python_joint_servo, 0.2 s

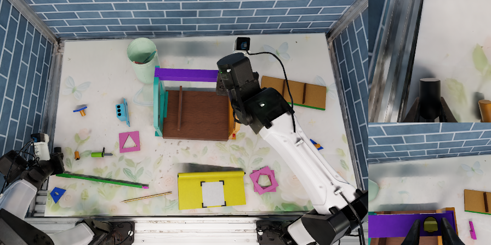R joints 31 108 103 -44 23 24, 468 -112 247, 72 -4 -69, -6 -100 -1, 27. L joints 47 92 37 -10 17 33, 258 503 15, 50 9 -86, 16 -99 0, 23. Camera 154 18 868, 26 2 -97, -1 -100 -2
right.servo_j([0.536, 1.877, 1.796, -0.764, 0.399, 0.421])
right.gripper.move(0.027)
left.servo_j([0.814, 1.608, 0.653, -0.172, 0.298, 0.573])
left.gripper.move(0.023)

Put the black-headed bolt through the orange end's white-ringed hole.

left.gripper.move(0.000)
